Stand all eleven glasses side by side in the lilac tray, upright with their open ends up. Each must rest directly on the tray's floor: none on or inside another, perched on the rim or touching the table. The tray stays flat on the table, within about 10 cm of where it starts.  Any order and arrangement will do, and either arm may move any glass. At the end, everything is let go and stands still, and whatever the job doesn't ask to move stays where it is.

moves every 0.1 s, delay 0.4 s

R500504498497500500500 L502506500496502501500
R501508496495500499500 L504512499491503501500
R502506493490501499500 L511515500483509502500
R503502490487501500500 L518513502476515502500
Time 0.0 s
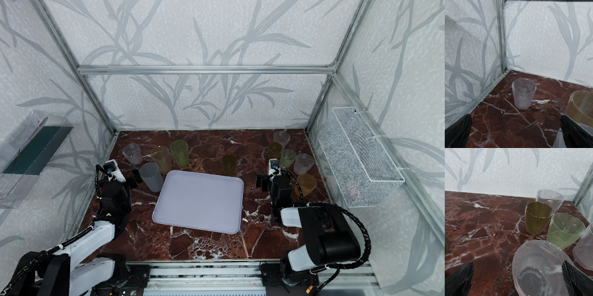C550 R554691375503529596599490500096 L397671363463512592593497537095

R504489488484504502500 L527506508471523502500
R506482487481506503500 L531507510465528502500
R509490481474509505500 L533515509460532503500
R512503474466512506500 L535525507455534503500
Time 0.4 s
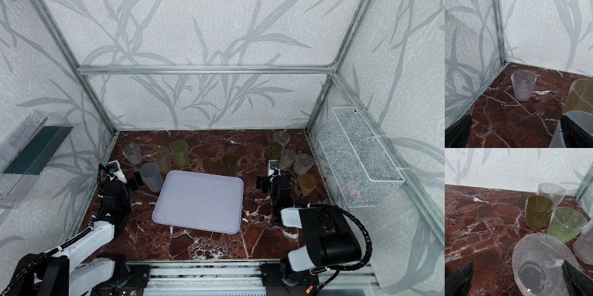C550 R554693374503534594599489501096 L399675363467521592594501534095

R513518468459514507500 L534529504453534503500
R514523464456515508500 L533526501454534503500
R513524471462514508500 L531519500456533503500
R514524478468513507500 L529514499457533502500
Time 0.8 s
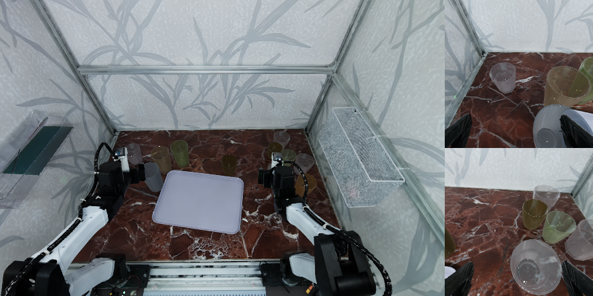C550 R555683373505545589600493498096 L406671370488545588599508509095

R510525485477509505500 L524510503464528502500
R507521491485506503500 L521508506470524501500
R504514494492504502500 L515506504481516501500
R504507497496503501500 L510502505490509500500
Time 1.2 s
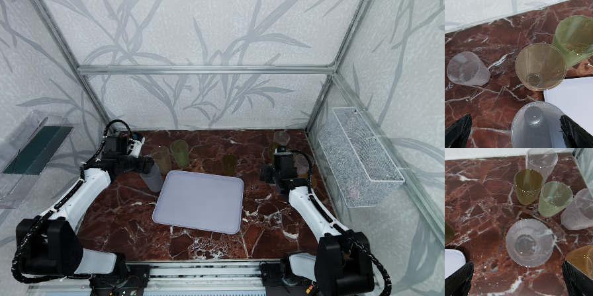C550 R558684369510571569599498488096 L416675378510577563596508475095

R503502499498502501500 L507501497494505499500
R503501499 L505499496497503499500
R503501499 L504500497497503499500
R502501499 L504501497498503499500
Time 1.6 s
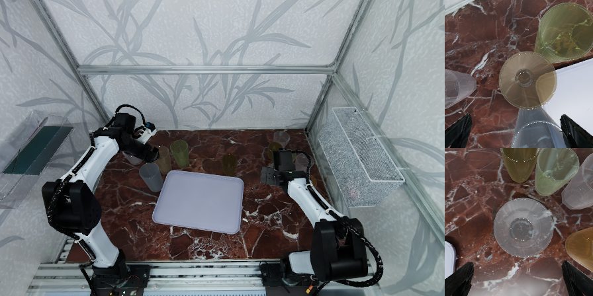C550 R559691366511581557599498484096 L420676386518590541590502456095

R502501499 L504500497498503499500
R502501499 L504500498498502499500
L503500499
R501498500 L502500500
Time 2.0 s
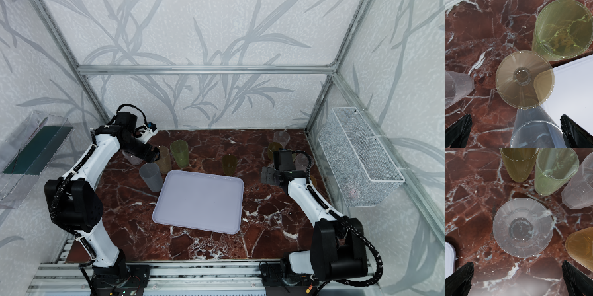C550 R560691366511581557599498483096 L420676386519590538589501455095

R500498501
hold
hold
hold
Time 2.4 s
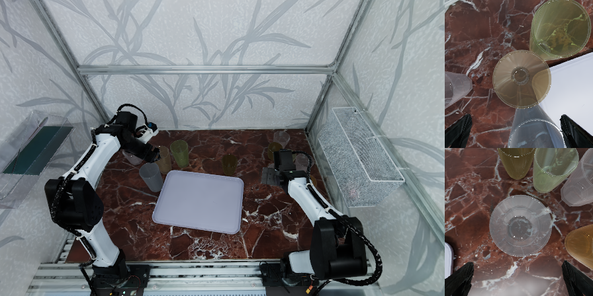C550 R560692366512582556598498482096 L421676385520591537588500453095

hold
R502506515502499500500
R505511530505499500500
R507519539504499500500
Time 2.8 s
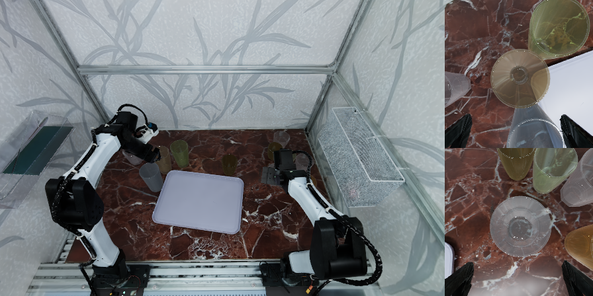C550 R560691366512582556598498482096 L421676385520591536588499453095

R508521541504498500500
R506517535504498499500
R504513529504498499500
R501505517503498499500
R500500510503498499500
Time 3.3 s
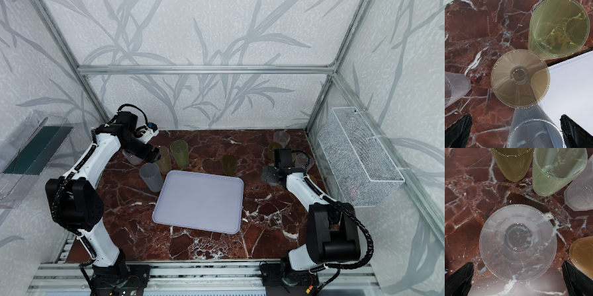C550 R562698372512583554598499480096 L421676385520591536588499453095

R500497506502498499500
R500497504
R500497504
R500499503
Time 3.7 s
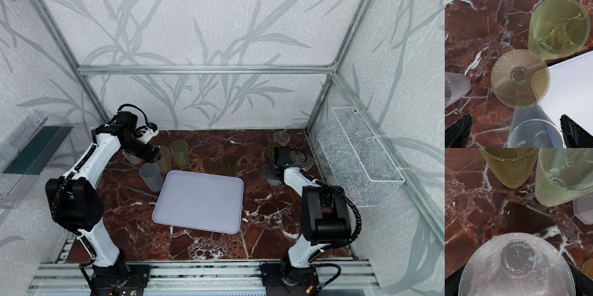C550 R564704379512584554598499480096 L421676385520591536588499453095

R500499502501499499494
R500500502501499499494
R500500502501499499488
R500500501501499500488
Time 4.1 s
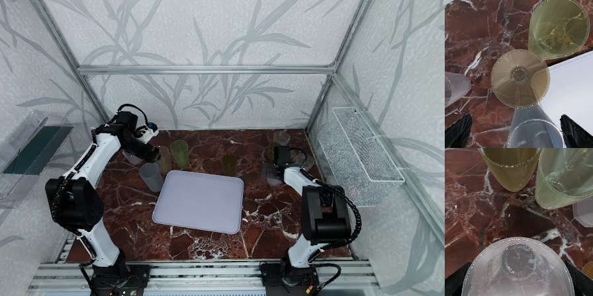C550 R564703380512583555598499481096 L421676385520591536588499453095

R500501500500500500488
R500501499500500500488
R500501499500500500494
R500501499500500500494
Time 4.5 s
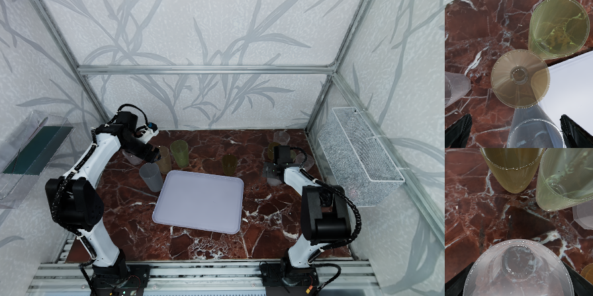C550 R564703380512582555598499482084 L421676385520591536588499453095

R500500495498500500494
R500500491495500500504
R498485487494500500500
R496471484492499500500
